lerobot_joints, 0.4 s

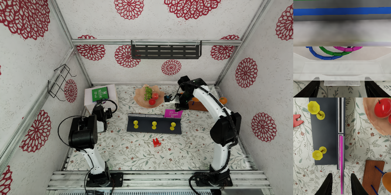R joints 20 116 114 -81 -14 -65, 378 -126 176, 6 25 -97, 100 -6 5, 30. L joints 10 108 39 38 -3 -2, 444 391 49, 84 21 -50, 24 -97 0, 73. Camera -115 75 894, 63 -1 -78, 0 -100 0
{"right_j1.pos": 19.6, "right_j2.pos": 116.3, "right_j3.pos": 114.0, "right_j4.pos": -81.3, "right_j5.pos": -13.7, "right_j6.pos": -65.3, "right_grip.pos": 32, "left_j1.pos": 9.6, "left_j2.pos": 107.9, "left_j3.pos": 38.8, "left_j4.pos": 38.2, "left_j5.pos": -3.4, "left_j6.pos": -1.7, "left_grip.pos": 79}

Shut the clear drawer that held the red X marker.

{"right_j1.pos": 19.7, "right_j2.pos": 116.8, "right_j3.pos": 112.2, "right_j4.pos": -79.3, "right_j5.pos": -13.8, "right_j6.pos": -65.1, "right_grip.pos": 31, "left_j1.pos": 9.4, "left_j2.pos": 105.2, "left_j3.pos": 36.4, "left_j4.pos": 37.6, "left_j5.pos": -3.6, "left_j6.pos": -1.9, "left_grip.pos": 79}
